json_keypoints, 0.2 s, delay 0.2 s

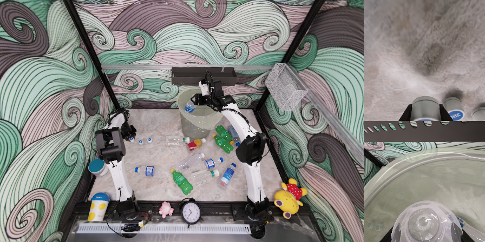R 565 -30 278, 65 55 -53, 41 -84 -36, 57. L 421 397 46, 2 -4 -100, 65 -76 4, 29. Camera -129 54 890, 65 0 -76, 0 -100 0
{"right": {"points": [487.6, -95.6, 341.6, 549.3, 2.3, 291.5, 581.3, -62.3, 264.1]}, "left": {"points": [418.8, 401.5, 165.6, 436.7, 378.0, 46.8, 404.7, 415.2, 44.7]}}

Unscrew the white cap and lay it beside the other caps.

{"right": {"points": [496.1, -66.7, 297.4, 561.2, -1.1, 217.9, 579.5, -39.4, 212.8]}, "left": {"points": [418.0, 401.0, 134.0, 423.9, 392.2, 14.0, 411.2, 407.6, 13.9]}}
